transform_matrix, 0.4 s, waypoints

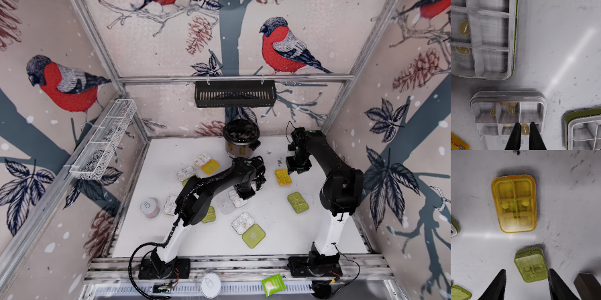R 379 -283 124, -2 -1 -100, 6 -100 1, 42. L 294 -32 50, 2 -3 -100, -90 -44 0, 7. Camera -118 50 887, 65 0 -76, -1 -100 -1
right matrix: 0.998 0.056 -0.020 0.379 0.056 -0.998 -0.006 -0.283 -0.020 0.005 -1.000 0.124; gripper: 0.042
left matrix: 0.440 -0.898 0.015 0.294 -0.898 -0.440 -0.025 -0.032 0.030 -0.003 -1.000 0.050; gripper: 0.007

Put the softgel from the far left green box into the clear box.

left matrix: 0.455 -0.890 0.008 0.284 -0.890 -0.455 -0.015 -0.036 0.017 -0.001 -1.000 0.047; gripper: 0.002
